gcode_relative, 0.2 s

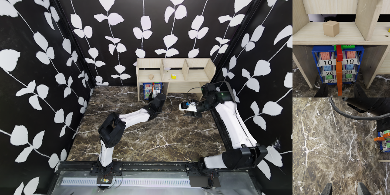R 264 -180 266, 18 59 -79, 97 4 25, 38. L 452 -10 234, 98 1 -21, 2 -100 0, 37. Camera -134 55 883, 64 0 -77, 1 -100 1

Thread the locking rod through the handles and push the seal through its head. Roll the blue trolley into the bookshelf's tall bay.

T1 G91 G1 X0.0 Y0.0 Z0.0 A0.0 B0.0 C0.0 S38.7
T2 G91 G1 X-0.1 Y-0.8 Z0.1 A0.0 B0.0 C0.0 S35.9
